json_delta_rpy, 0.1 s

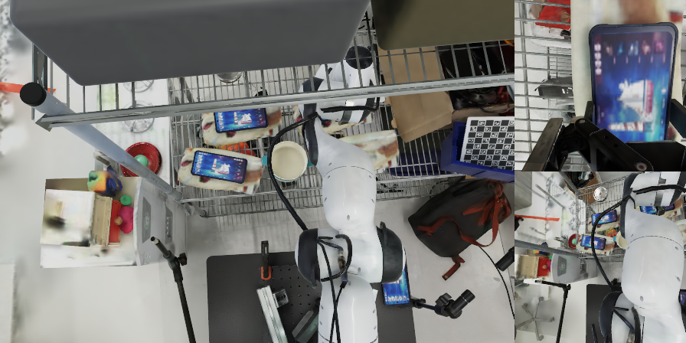R 782 -86 60, 0 -3 -100, -98 -19 1, 79. Camera 339 165 1311, 19 0 -98, -1 -100 0

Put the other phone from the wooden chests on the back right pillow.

{"arm": {"position": {"x": -0.9, "y": 0.4, "z": -0.2}, "rotation": {"roll": 0.1, "pitch": 0.2, "yaw": -0.1}, "grip": 0.49}}
